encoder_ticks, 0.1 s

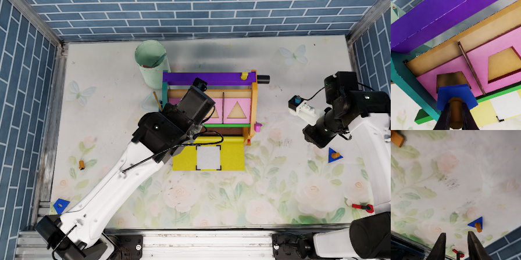R joints -1 103 90 -78 0 -44, 327 -315 146, -1 -1 -100, 67 -74 0, 26. L joints -39 107 104 -64 -18 -8, 367 66 218, 49 0 -87, -42 -88 -23, 14. Camera 154 18 868, 26 2 -97, -1 -100 -2
2039,3215,3067,1161,2053,1547,26,1600,3261,3230,1325,1842,1960,14

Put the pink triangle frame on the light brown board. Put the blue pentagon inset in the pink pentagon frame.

1935,3249,3046,1165,2089,1567,26,1606,3257,3218,1365,1833,1965,0
